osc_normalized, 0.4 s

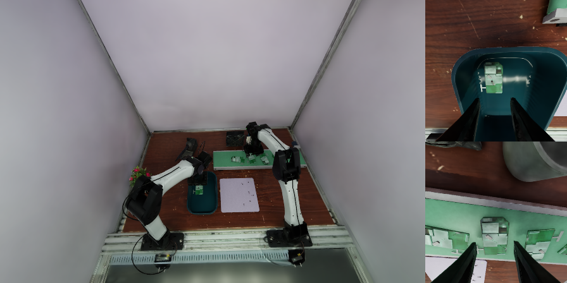R 461 -205 58, 2 0 -100, 14 -99 0, 55. L 270 134 81, 10 2 -99, -1 -100 -2, 47. Camera -106 35 898, 64 1 -77, -2 -100 -3

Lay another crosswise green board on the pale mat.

[-0.003, 0.001, -0.004, 0.000, 0.000, 0.000, -0.31, -0.005, -0.013, 0.070, 0.000, 0.000, 0.000, -0.11]
